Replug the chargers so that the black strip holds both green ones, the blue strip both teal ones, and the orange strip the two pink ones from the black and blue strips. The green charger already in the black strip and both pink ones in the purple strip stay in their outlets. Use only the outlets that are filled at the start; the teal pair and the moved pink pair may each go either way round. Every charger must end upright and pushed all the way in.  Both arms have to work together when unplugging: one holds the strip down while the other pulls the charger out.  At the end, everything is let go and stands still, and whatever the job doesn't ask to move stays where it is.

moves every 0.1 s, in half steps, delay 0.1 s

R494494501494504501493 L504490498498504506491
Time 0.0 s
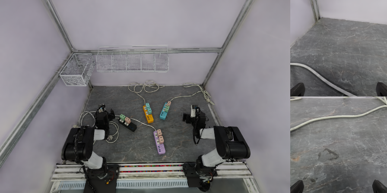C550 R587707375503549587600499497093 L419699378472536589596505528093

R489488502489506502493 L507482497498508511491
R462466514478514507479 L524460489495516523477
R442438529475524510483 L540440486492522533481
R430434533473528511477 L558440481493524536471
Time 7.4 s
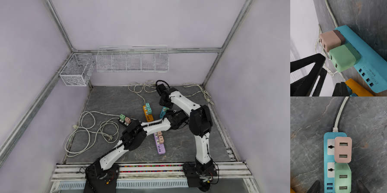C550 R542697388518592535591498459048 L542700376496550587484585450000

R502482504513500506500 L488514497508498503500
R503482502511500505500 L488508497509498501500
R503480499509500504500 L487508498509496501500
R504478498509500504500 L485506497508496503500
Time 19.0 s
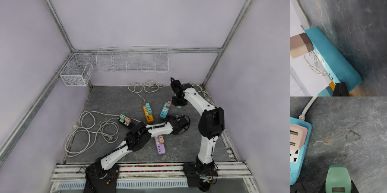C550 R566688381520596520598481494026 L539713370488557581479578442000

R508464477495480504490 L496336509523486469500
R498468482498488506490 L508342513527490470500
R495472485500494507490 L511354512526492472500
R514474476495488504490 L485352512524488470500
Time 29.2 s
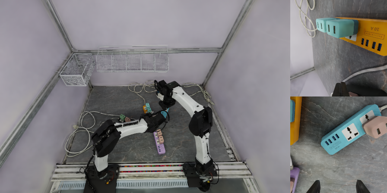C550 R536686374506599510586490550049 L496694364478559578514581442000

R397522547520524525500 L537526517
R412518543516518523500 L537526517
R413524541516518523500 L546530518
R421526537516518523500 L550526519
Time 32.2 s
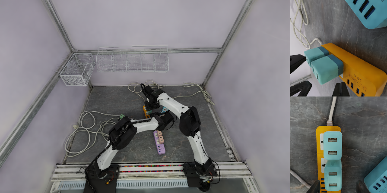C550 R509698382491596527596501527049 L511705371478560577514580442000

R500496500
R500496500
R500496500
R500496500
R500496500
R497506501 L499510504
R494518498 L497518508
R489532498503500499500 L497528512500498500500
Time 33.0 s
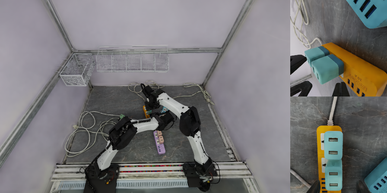C550 R508698382490596527596502527049 L511706371478559577514580442000

R488544497 L495532516
R491550496 L496530514
R496534502 L495520511
R498530506 L491518511499500502500
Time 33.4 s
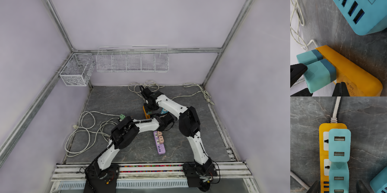C550 R506702381490596527596502528049 L512710372478559577514580442000

R501530506 L487520508
R505534503 L487526506495500504500
R506534502 L485528505495500504500
R506530502 L483528501492500504500
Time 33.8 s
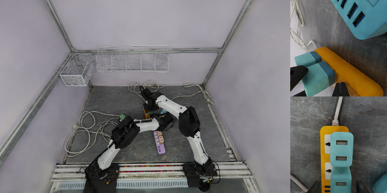C550 R506703381489595529596503528049 L512712373477559577514580442000

R506528502 L484528499492500504500
R507524500 L484528499492502504500
R507524500 L485526497492502504500
R508524498 L485522497493502503500
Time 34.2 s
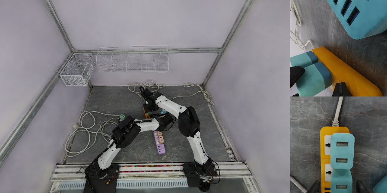C550 R506704381489595529596503528049 L511713373477559577513580442000

R508524498 L485522497493502503500
R507522500 L485522497493500503500
R506514502 L485522497491502503500
R503504502 L486522496491502503500
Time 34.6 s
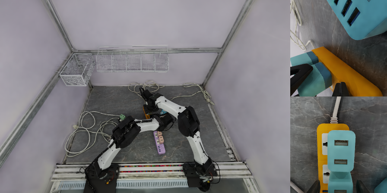C550 R506707381490596528596502528049 L511713373477559577513581442000

L486522496491502503500
R501496503 L487522494491500503500
R502496501 L487522494491500503500
R500496500 L488520492489500502500
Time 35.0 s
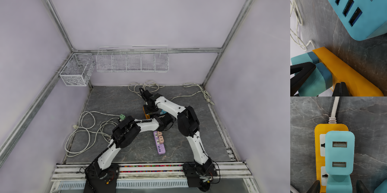C550 R506707381491596528596501527049 L511713374477558578513581443000

L488520492489502502500
L488520492491502503500
R500496500 L488520492491500503500
L488520492491500503500
L488520492489500505500
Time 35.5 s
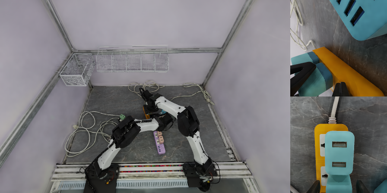C550 R506707381491596528596501527049 L511713374477558578513581443000

L488520492489500505500
L489520491489500505500
L489520491489500502500
R500496500500500500460 L489520491489500502500
R500496500500500500460 L489520491491500503500
R500496500500500500473 L488520492491500503500
R498496499499500502475 L491518492491500503500
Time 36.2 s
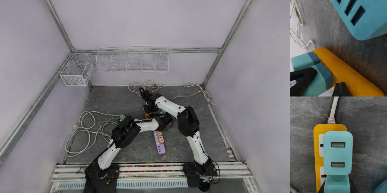C550 R507707381491595528596501527026 L511713374477558578513581443000

R498496499500500500475 L491518492491500503500
R498498499500500500475 L491518492491500503500
R498492499 L491518492491500503500
R498488499 L491518492491500503500
R498482499 L491518492491500503500
R500474500 L491518492491500503500
R498470499 L491518492491500503500
R499466497 L491518492491500503500
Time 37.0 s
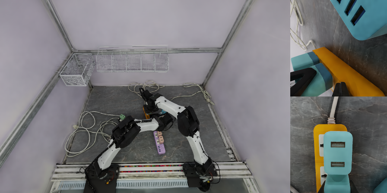C550 R507707381491596528596501527026 L511713374477558578513581443000

R499468497 L491518492491500503500
R501468498 L491518492491500503500
R498470499 L491518492491500503500
R500470500 L491518492491500503500
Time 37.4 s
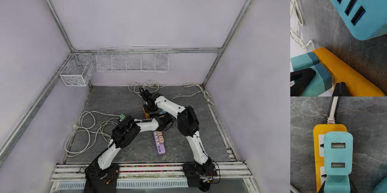C550 R507707381492596528596501527026 L511713374477558578513581443000

R500470500 L491518492491500503500
R498472499 L491518492491500503500
R501482498 L491518492491500503500
R501490498 L491518492491500503500
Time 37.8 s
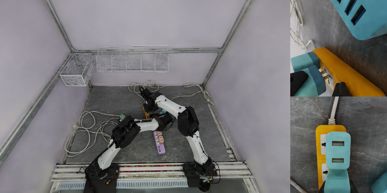C550 R507704381492596527596500527026 L511713374477558578513581443000

R500490500 L491518492491500503500
R500492500 L491518492491502503500
R498492499 L491518492491500503500
R497496501 L491518492491500503500
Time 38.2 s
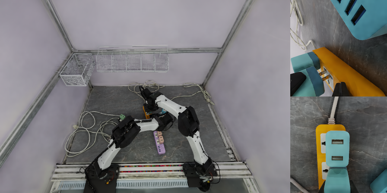C550 R507703381492596528596501527026 L511713374477558578513581443000

L491518492491500503500
R497506501 L491518492491500503500
R499506502 L491518492491500503500
R499506502 L491518492491502503500
R499506502 L491518492491500503500
R497506501 L491518492491500503500
R500504500 L491518492491502503500
R499504502 L491518492491500503500
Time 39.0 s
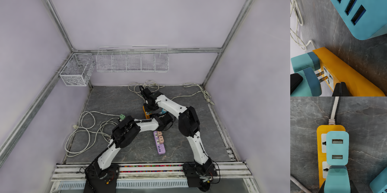C550 R507703381491596528596501527026 L511713374477558578513581443000

L491518492491500503500
L491518492491500503500
L491518492491500503500
R500490500 L493514496493500503500
R500478500 L497510498497500501500
R501466498500502500490 L503488502503500499500
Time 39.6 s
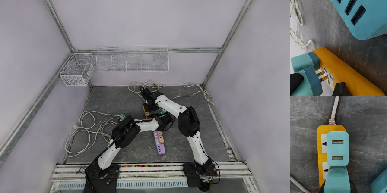C550 R507703381491596528596501527026 L511713374477558578513581443000

R503454499501504503490 L508468505507500497500
R516448501501518503490 L508460505507500497500
R532446502501530503490 L509452504507500497500
R561448506502540504490 L509448504507500497500
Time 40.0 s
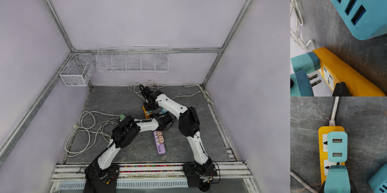C550 R507699381492596528597502523026 L511713374477558578513581443000

R584452510504546505490 L509442504508500496500
R583464512503540502490 L511442505508500496500
R591482514502540501490 L511444505509500494500
R589498513502538501490 L513444506507500493500
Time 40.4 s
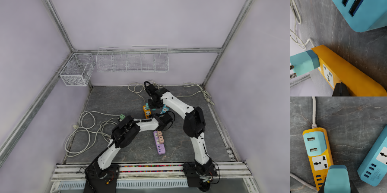C550 R518692383495595531600504503026 L509713373475560576511580441000

R592506510500536500490 L516444505508500491500
R593504516503538502490 L516438505508502491500
R593498523507542504490 L516430505509502489500
R579498518507536504490 L516428505509502489500
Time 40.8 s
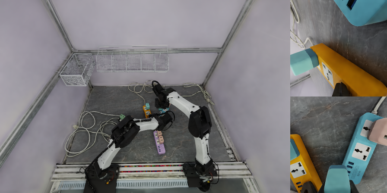C550 R532695383501595530599504485026 L508713373474561575510579439000

R566504517505536503490 L502404501509504487500
R554510516505538503490 L489380498508506484500
R541510510505532503490 L488374500509508482500
R532520509504526501490 L494378487507510478500
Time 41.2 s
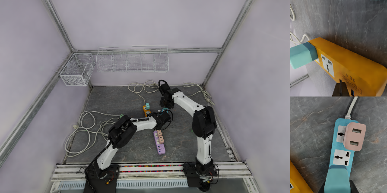C550 R540697385504595530595506469026 L503708371475566571510575434000

R527526510504522501490 L501398472502514475500
R521520512504516501490 L528432465500516478500
R518516512504510501490 L551450474503514481500
R517510511503508499490 L568458487508512481500
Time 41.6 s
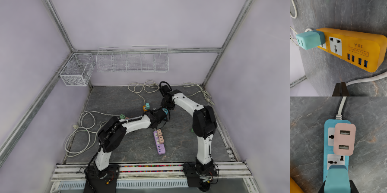C550 R542701385505595531593507463026 L501703366483572567511569429000

R513508509503506499490 L570458491509508482500
R513508506 L570458498511506483500
R514508504 L563456506514504483500
R514506504 L555460507513502484500
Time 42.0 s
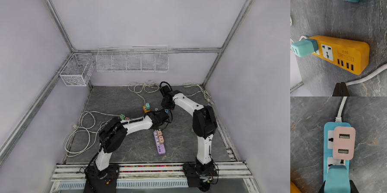C550 R542702386505595532592508463026 L507704363487575565509566426000

R514504504 L552460508513502484500
R514504504 L554460509514502483500
R513504502 L557460509514502483500
R512504500 L557460509515502484500
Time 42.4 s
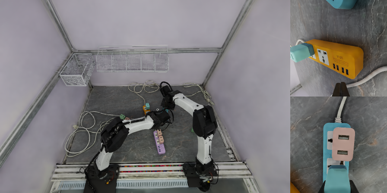C550 R543702387505595532592508462026 L508705362488577563509564424000

R507504500 L556456510515502484500
L548454510518502483500
L543450511518500483500
L541450515518500483500
